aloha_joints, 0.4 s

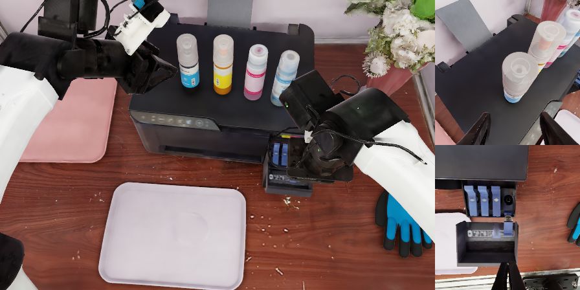R joints 32 89 86 -79 7 36, 268 -171 194, 17 -3 -98, -11 -99 1, 0. L joints -15 103 106 -47 31 25, 441 98 296, 45 -65 -61, -81 -59 3, 53. Camera -4 1 830, 46 -1 -89, -1 -100 0
[-0.266, 1.797, 1.851, -0.824, 0.533, 0.438, 0.56, 0.555, 1.556, 1.504, -1.375, 0.124, 0.626, 0.00]

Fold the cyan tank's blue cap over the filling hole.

[-0.263, 1.774, 1.852, -0.841, 0.556, 0.443, 0.56, 0.555, 1.556, 1.504, -1.375, 0.124, 0.626, 0.00]
